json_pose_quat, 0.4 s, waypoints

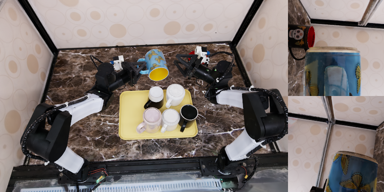R 402 -130 256, 56 82 13, 17 4 -98, 45. L 388 20 243, 58 -81 -5, 8 0 100, 16. Camera -111 33 837, 51 -1 -86, -5 -100 -2
{"right": {"position": [0.402, -0.130, 0.256], "rotation": [0.705, -0.640, 0.155, -0.263], "gripper": 0.045}, "left": {"position": [0.388, 0.020, 0.243], "rotation": [0.662, 0.683, 0.244, 0.190], "gripper": 0.016}}

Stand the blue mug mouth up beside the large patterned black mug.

{"right": {"position": [0.402, -0.130, 0.254], "rotation": [0.704, -0.641, 0.157, -0.261], "gripper": 0.046}, "left": {"position": [0.388, 0.020, 0.237], "rotation": [0.656, 0.689, 0.248, 0.185], "gripper": 0.000}}
